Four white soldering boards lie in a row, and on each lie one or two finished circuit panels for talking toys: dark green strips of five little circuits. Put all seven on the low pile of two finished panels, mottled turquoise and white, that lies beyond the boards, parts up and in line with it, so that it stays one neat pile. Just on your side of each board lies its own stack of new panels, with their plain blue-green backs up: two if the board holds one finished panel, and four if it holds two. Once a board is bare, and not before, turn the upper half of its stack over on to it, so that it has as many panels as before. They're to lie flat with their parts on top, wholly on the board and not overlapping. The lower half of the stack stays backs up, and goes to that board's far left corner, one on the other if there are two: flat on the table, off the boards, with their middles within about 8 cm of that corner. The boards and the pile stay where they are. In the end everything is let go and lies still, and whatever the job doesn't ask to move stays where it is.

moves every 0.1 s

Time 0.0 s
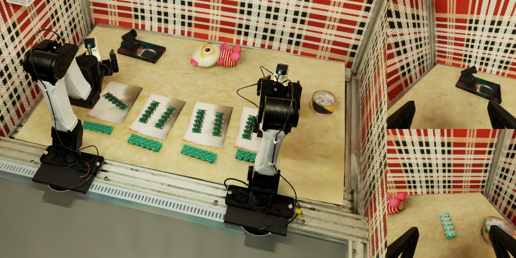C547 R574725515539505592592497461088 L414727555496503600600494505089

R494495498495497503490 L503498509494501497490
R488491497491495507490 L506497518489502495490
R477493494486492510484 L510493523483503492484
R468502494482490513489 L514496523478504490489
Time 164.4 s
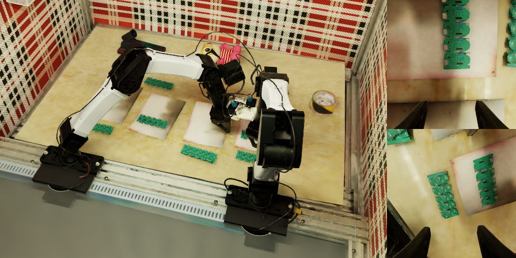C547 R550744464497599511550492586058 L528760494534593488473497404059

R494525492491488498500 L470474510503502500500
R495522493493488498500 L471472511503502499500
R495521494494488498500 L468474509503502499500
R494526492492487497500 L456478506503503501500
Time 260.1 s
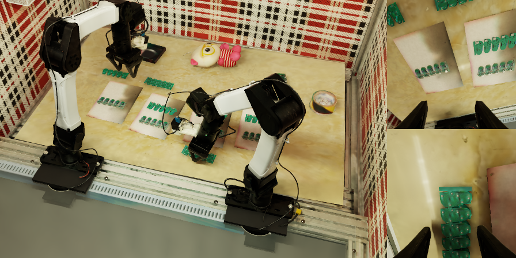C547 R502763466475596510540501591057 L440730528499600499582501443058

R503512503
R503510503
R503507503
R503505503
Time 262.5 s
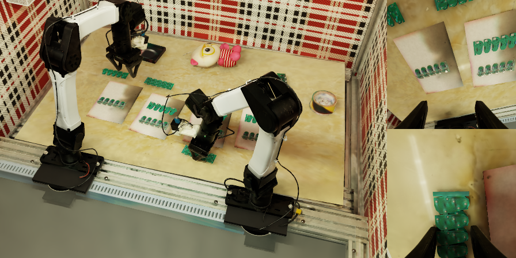C547 R502765468477597512542499591039 L440730528499600499582501443058

R502501497498500499493
R502501497499499499495
R502501497498500499491
R502501497498500499491
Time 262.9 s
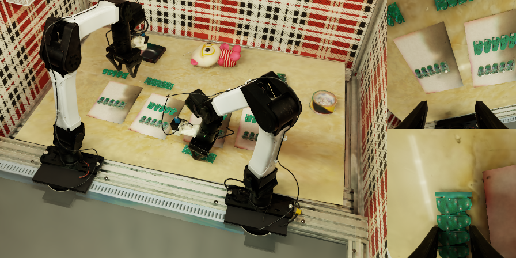C547 R502765468477597512542499591036 L440730528499600499582501443058

R502501497499500499492
R502501497
R502488502499499499490
R502476508
R501472523500498500490
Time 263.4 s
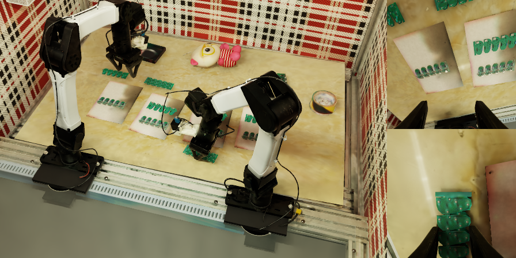C547 R503763468480598509542501591036 L440730528499600499582501443058

R498471538502497502490
R498474545502496503490
R497482531502495503490
R496484530502494503490
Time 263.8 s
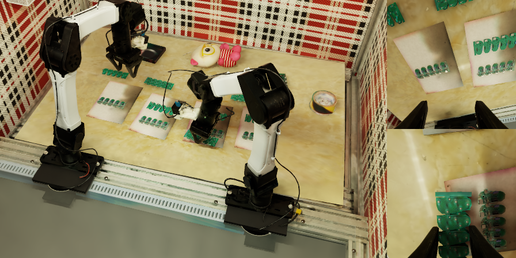C547 R504758480481598509542500591036 L440730528499600499582501443058

R496485534502494504490
R496483545502494504490
R495484537503496505490
R495485535503495505490
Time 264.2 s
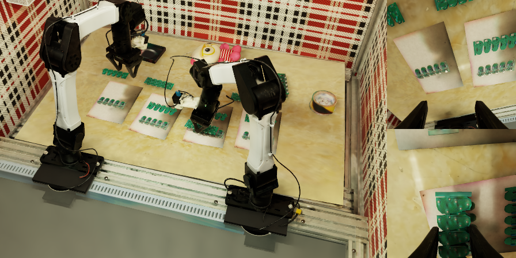C547 R504757491481598508540501592036 L440730528499600499582501443058

R495486536503494504490
R495486545503494504490
R496487536503496504490
R497487535503496504490
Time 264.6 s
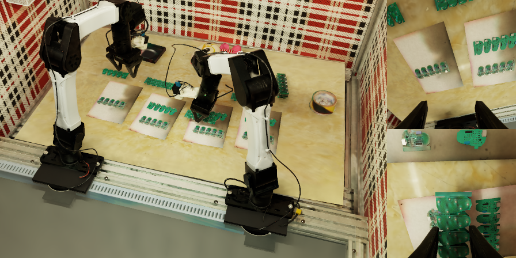C547 R504756502480598507537501593036 L440730528499600499582501443058

R497487536502495504490
R497487546502495504490
R498489535503496504490
R498489533502496504490
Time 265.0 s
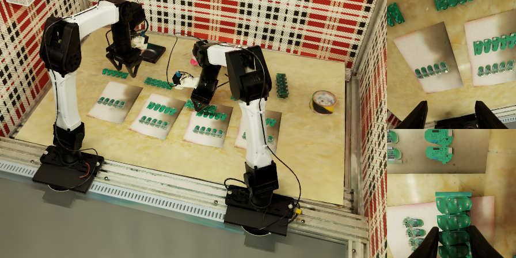C547 R504755514480598507535501594036 L440730528499600499582501443058

R498489533501495504490
R497489545502495504490
R499491534502496504490
R500492530501496504490
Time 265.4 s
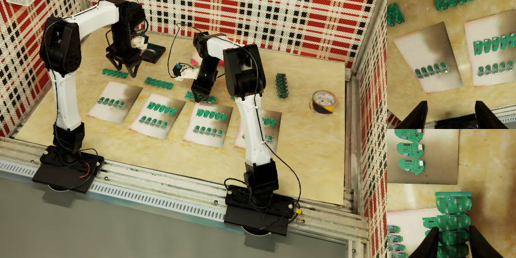C547 R504755525479597507533500594036 L440730528499600499582501443058

R499492531500496503490
R498492543502496504490
R499493532502497504490
R501499523500496503490
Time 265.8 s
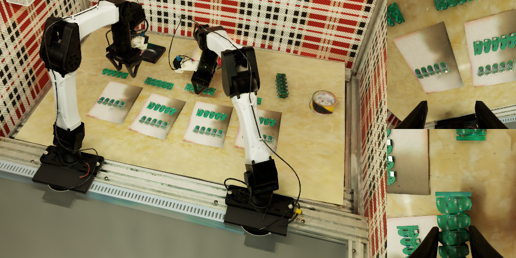C547 R504756537478597507530500595036 L440730528499600499582501443058

R501501517499496503490
R498502522500496503490
R499506514500497503490
R500507506500498503490
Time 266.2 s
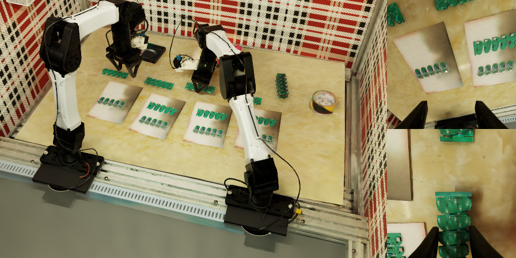C547 R504760543479597506528501596036 L440730528499600499582501443058

R500505500500499503490
R499504502502499504490
R498498505503499504490
R497495509505499505490
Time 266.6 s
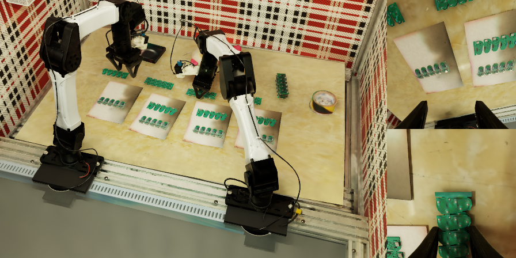C547 R505765540479598501528505596036 L440730528499600499582501443058

R497495509505499504490
R497496509505499504490
R497498509505499503490
R498500509506499503490
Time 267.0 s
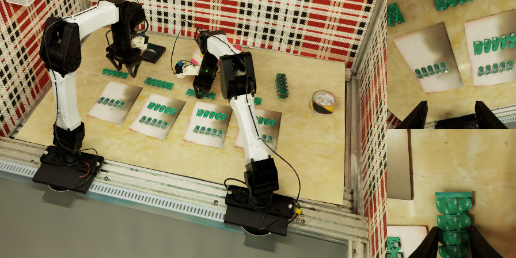C547 R505765540477597501528505596036 L440730528499600499582501443058

R498500510505499502490
R499499510505500502490
R499499510505500501490
R499499510505500501490
R499499510505500501490
R500499510505500501490
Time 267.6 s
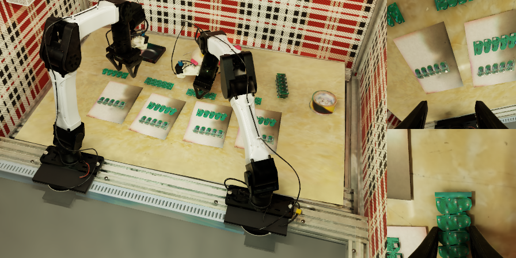C547 R505765540477597502528505596036 L440730528499600499582501443058

R499499510505500501490
R499499509504500501490
R498499509504500501490
R499499509504500501490
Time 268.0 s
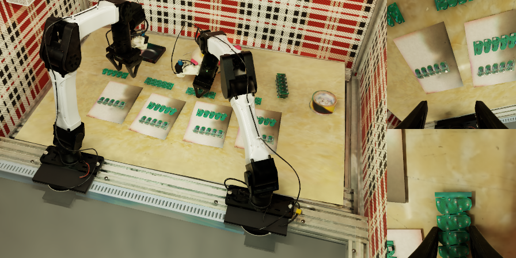C547 R505765542476597505528502596036 L440730528499600499582501443058

R499499503
R500499498
R500499496
R501499496
R501499496
R500499497
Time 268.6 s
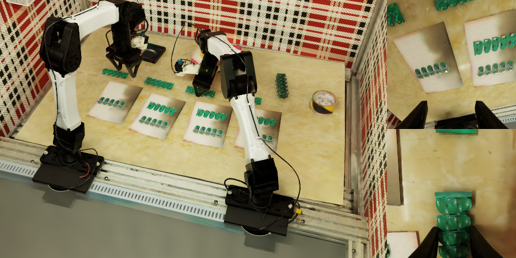C547 R504765543476597507528500596036 L440730528499600499582501443058

R500499498
hold
hold
hold
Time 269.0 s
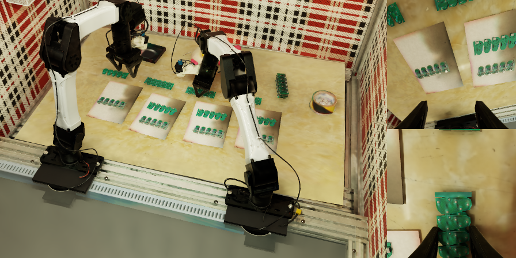C547 R504765543476597506528501596036 L440730528499600499582501443058

R499499501
R499498502
R499499502501500501522
R499499501501500501522
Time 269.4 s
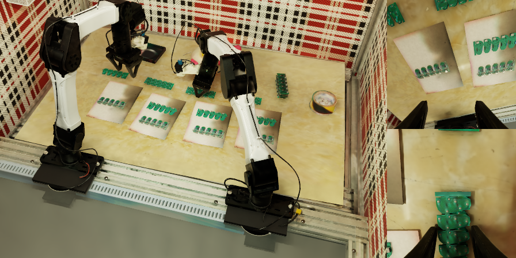C547 R504765543476597506527501596049 L440730528499600499582501443058

R499499500501500501516
hold
hold
R499498499
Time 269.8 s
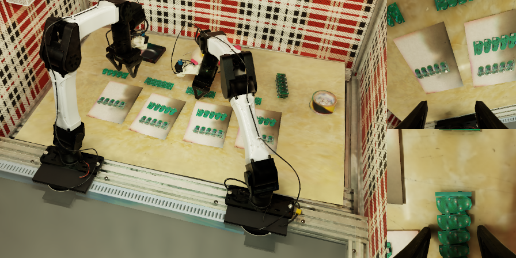C547 R504765543476597506527501596057 L440730528499600499582501443058

R499487499
R499476499
R501464498499506500500
R502455498499512499500
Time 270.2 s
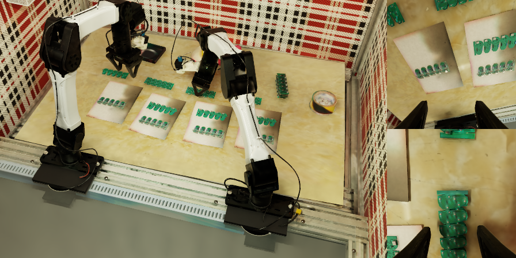C547 R504760543476597507529501596057 L440730528499600499582501443058

R510455488497519497500
R519457478494524495500
R528456471495527494500
R531454470497528494500
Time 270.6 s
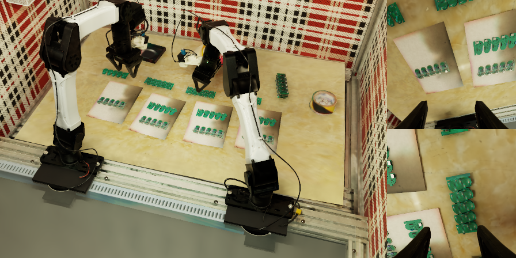C547 R508751536480598504547506588057 L440730528499600499582501443058

R535457470498529494500
R536462475499530493500
R528474484500523494500
R527478482499522494500
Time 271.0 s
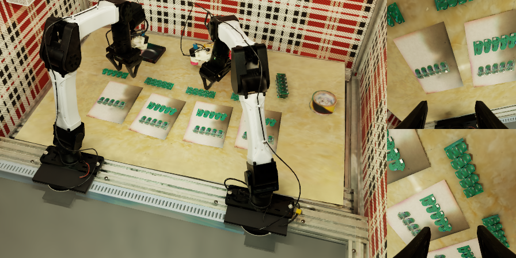C547 R516742528485599505566507574057 L440730528499600499582501443058

R529479478499523494500
R525480481499519495500
R528474481501521494500
R530473479501523494500
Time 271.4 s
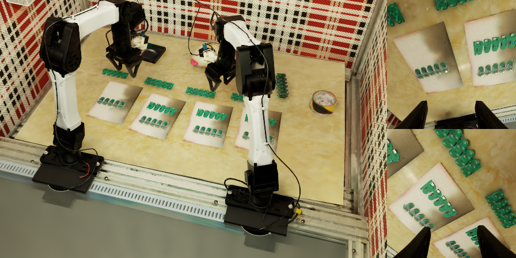C547 R522739521489599503579507561057 L440730528499600499582501443058

R526479481500519494500
R528478479500521494500
R529479477499522494500
R526483479499519494500
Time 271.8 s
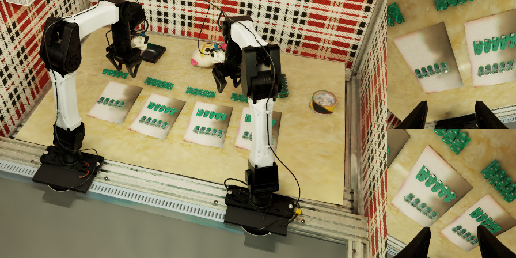C547 R529735514493600502589506545057 L440730528499600499582501443058

R526482480499518494500
R524483482500517494500
R523485480499516494500
R522485482499514494500
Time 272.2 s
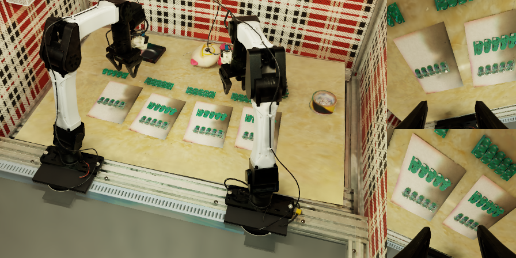C547 R534733509495600500595505532057 L440730528499600499582501443058

R517486487500511495500
R515489489500510495500
R514491489500509496500
R515491489500508496500
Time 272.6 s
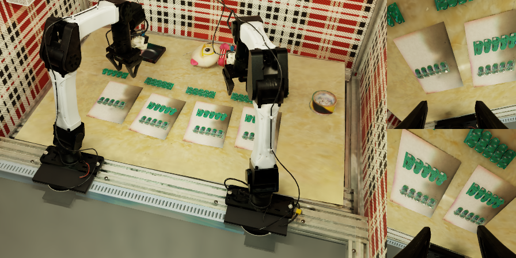C547 R536732506496600499597504524057 L440730528499600499582501443058

R515490490501508495500
R514490490501508495500
R514490490501508495500
R513490492501507496500
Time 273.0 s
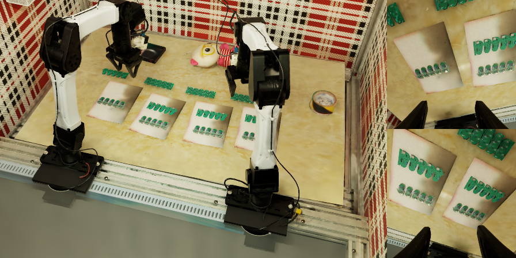C547 R538732504497600498598503519057 L440730528499600499582501443058

R511491494501505496500
R509491496502504496500
R508492496502503496500
R508491497502503496500
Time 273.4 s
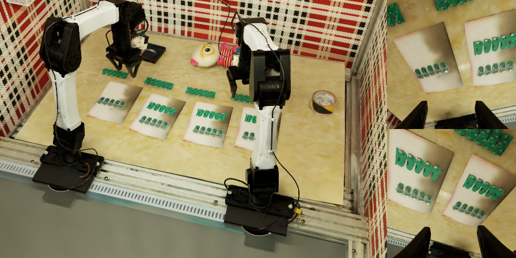C547 R539732503498600497599503517057 L440730528499600499582501443058

R508490498502502496500
R507491499502502497500
R505494499
R503496501
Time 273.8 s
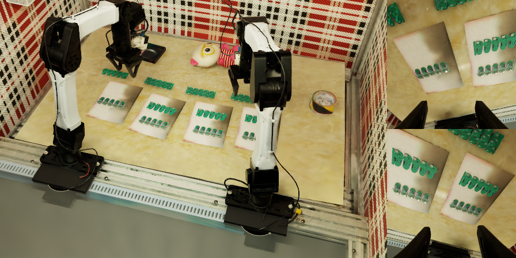C547 R541730503500600499599500515057 L440730528499600499582501443058

R501498501
R500499502
R499499502
R499499502
R499499502
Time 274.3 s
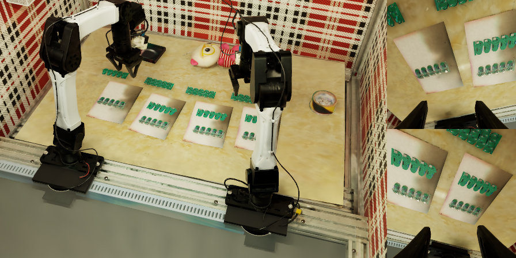C547 R541730503501600499599499515057 L440730528499600499582501443058

hold
hold
hold
hold
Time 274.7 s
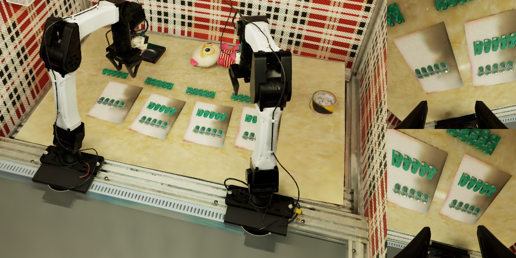C547 R541729503501600500599499515057 L440730528499600499582501443058

hold
hold
hold
hold
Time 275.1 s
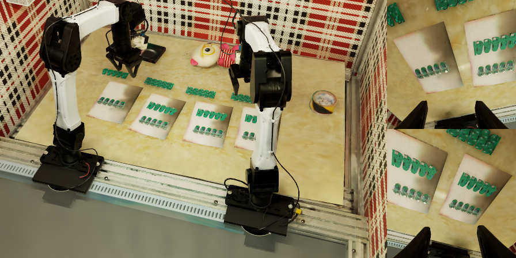C547 R541729503501600500599499515057 L440730528499600499582501443058

hold
hold
hold
hold
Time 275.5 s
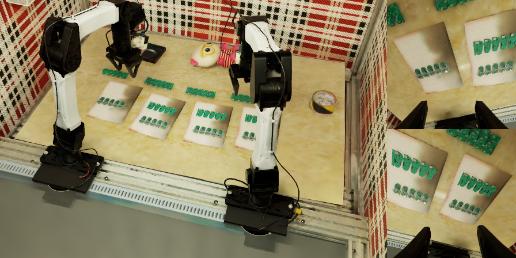C547 R541729503501600500599499515057 L440730528499600499582501443058

hold
hold
hold
hold
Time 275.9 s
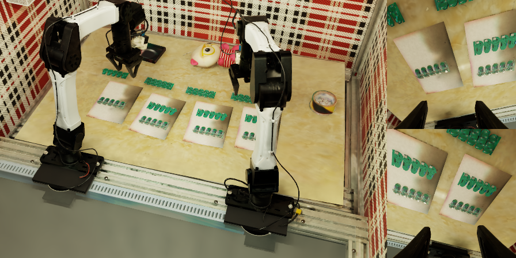C547 R541729503501600500599499515057 L440730528499600499582501443058

done
